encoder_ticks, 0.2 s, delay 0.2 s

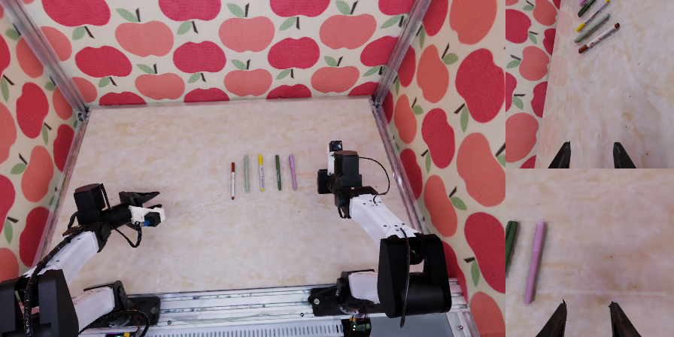R joints 2 74 35 -6 2 2, 346 -295 92, 70 0 -72, -1 -100 0, 39. L joints 9 66 22 2 49 95, 282 221 102, 58 -67 -45, -64 -4 -77, 36. Camera -137 -44 913, 53 -2 -84, -5 -100 -1
2073,2891,2446,1978,2066,2073,39,2154,2804,2296,2065,2608,3127,36

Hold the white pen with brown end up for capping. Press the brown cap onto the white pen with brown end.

done
